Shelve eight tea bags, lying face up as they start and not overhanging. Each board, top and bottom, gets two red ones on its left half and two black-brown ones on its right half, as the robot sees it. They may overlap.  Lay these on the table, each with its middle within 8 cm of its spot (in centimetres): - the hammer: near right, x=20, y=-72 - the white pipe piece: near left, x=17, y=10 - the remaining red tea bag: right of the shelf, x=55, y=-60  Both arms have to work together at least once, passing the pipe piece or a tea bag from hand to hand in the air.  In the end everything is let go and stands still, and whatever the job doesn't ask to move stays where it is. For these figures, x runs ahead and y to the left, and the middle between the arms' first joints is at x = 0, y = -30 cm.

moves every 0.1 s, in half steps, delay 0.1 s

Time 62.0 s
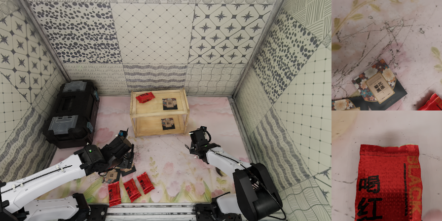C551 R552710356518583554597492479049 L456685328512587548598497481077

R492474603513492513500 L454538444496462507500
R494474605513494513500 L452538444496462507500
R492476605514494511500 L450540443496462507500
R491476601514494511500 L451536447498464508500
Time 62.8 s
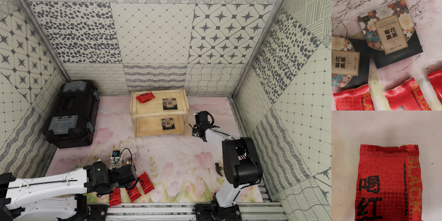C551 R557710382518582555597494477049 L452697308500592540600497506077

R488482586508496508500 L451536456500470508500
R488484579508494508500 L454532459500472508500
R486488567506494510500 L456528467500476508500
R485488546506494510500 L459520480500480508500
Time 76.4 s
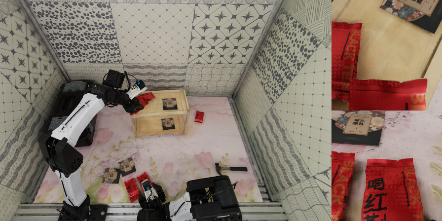C551 R481718303456550575586498551069 L471657384556574537555499417050

R506514499497496497489
R506514499497496497489
R506512501497496497489
R502508500496498499489
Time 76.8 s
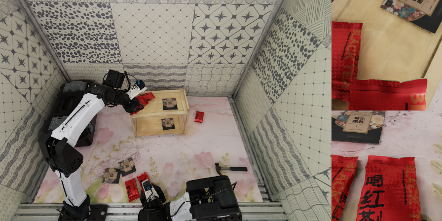C551 R481719303456550574585499552055 L471657384556574537556499417050

R500504500498498500489
R500504498499498498489
R500484498499498498489
R502464499499498498489
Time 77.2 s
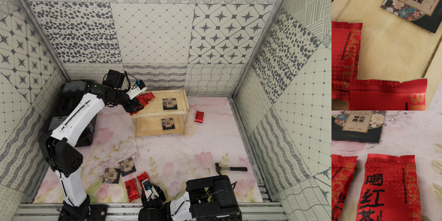C551 R481719303455551573585499553050 L471657384556574537556499417050

R501436513498502500494
R499410529500506502494
R496422554501510502494
R494444568502508499504
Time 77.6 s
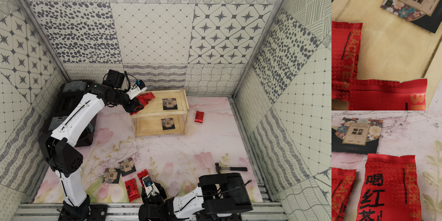C551 R482711306456552573586501552050 L471657384556574537556499417050

R498476578503508495500
R494486577503506497500
R484486576503504503500
R478486577503504507500
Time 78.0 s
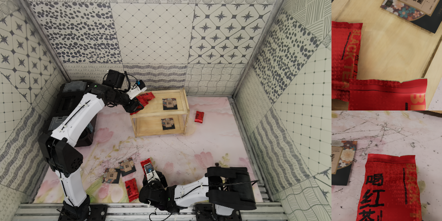C551 R485709319463554576589497545050 L471657384556574537556499417050

R474484578503504507500
R471480580504504509500
R473476582504504511500
R479478583504506511500
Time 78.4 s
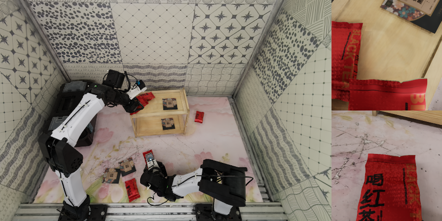C551 R485711332468555577591496541050 L471657384556574537556499417050

R480476584506506510500
R479476581506504510500
R479474557506502510500
R473474553506502510500
